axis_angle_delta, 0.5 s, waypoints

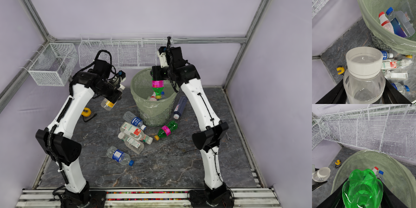R 505 -50 358, 68 47 -56, 41 -88 -24, 60. L 429 166 275, 48 -15 -86, -60 -78 -19, 55. Camera -121 -40 885, 62 0 -78, -1 -100 0

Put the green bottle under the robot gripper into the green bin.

right position: 1.6 4.5 -11.1; rotation: -0.63 0.44 0.64 15.3; gripper: 5.5
left gripper: 5.0
